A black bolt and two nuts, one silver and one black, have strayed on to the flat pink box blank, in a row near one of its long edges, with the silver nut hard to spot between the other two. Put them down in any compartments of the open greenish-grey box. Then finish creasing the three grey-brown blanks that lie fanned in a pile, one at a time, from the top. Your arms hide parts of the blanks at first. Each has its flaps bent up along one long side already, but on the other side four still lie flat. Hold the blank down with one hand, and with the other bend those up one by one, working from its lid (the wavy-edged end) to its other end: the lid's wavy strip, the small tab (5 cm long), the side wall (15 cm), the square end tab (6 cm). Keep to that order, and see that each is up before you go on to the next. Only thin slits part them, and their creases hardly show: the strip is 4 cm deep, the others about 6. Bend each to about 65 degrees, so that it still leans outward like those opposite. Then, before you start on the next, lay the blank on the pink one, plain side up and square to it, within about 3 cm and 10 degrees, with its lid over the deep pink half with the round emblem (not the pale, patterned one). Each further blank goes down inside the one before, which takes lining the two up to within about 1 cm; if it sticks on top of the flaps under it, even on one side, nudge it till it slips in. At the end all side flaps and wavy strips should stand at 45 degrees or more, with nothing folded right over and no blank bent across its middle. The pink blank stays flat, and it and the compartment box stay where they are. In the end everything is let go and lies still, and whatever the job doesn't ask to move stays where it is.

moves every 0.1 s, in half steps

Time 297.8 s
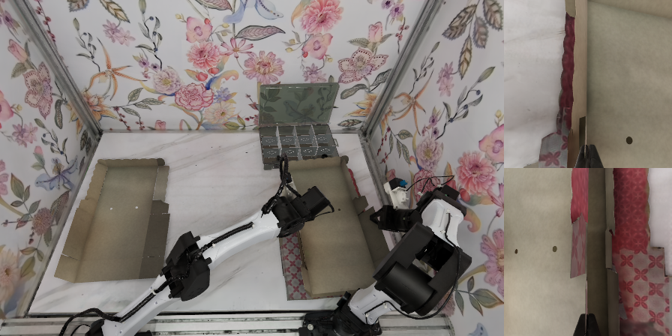C552 R598694356461580545591540508002 L542700366518576563594469511002

R509536510 L508510506506500492500
R509532510 L508504506506500492500
R509526510 L509498508506500492500
R509522510 L508496506506500492500
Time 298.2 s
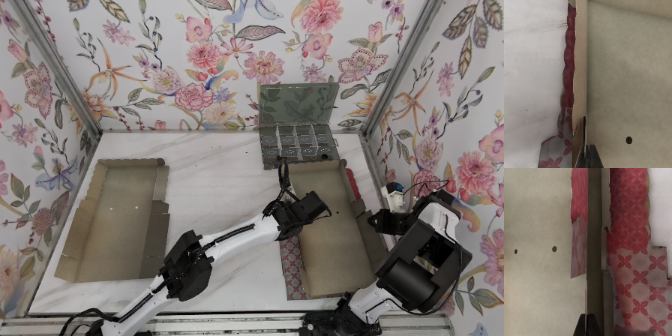C552 R598699356461580546591540508002 L542705366518575563594468511002

R509520508 L509494504505500493500
R508520506 L508494501503500493500
R507520505 L507494503503500493500
R505518504 L506500501502500494500
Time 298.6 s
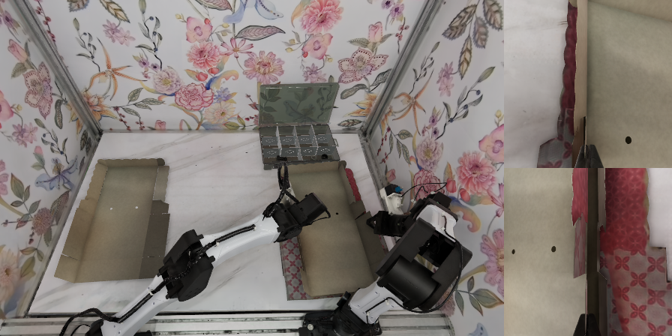C552 R598702356461580546592539508002 L542707366519575564594467511002

R505514504 L506494501502500494500
R505508504 L506490502
R505504504 L506488502
R505504504 L506486502
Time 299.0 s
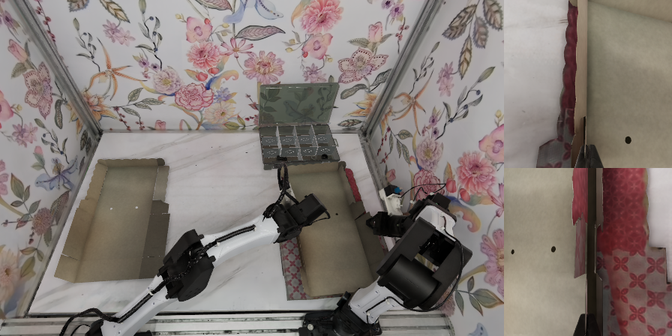C552 R598703356462580546592539508002 L542708366519574564594467511002

R503504503 L504486502
R503504503 L504486502
R504502502 L504488502
L504488502
L504492502
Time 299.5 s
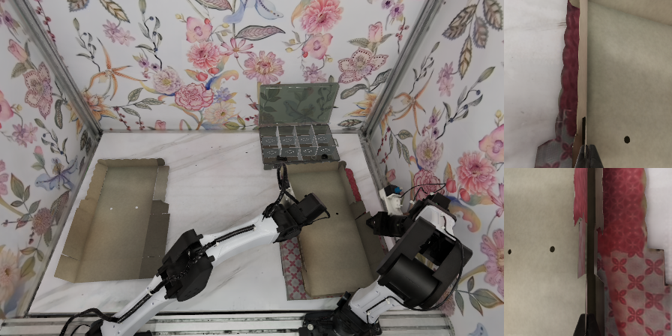C552 R599703357462580547592539509002 L542706367520574565593465511002

L502496501
hold
hold
hold
R501500498498498499514 L503500499500500500514
